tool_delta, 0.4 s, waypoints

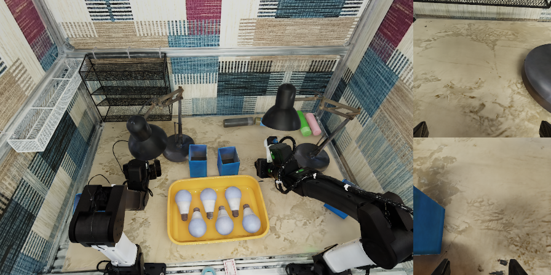R 222 772 527, -20 68 70, 98 15 14, 49. L -258 806 557, -17 41 90, 98 2 17, 92. Camera 886, 0 76 65, 100 0 0

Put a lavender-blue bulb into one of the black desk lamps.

R423374433494446500495
